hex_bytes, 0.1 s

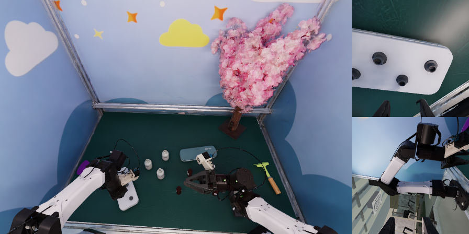R 44 589 227, -99 -10 -2, -10 99 12, 32. L -260 783 254, -1 100 0, 64 0 -77, 37. Camera 860, 0 73 68, 100 0 0

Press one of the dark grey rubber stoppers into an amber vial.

8008087FF800800800A708008008008008008009A9
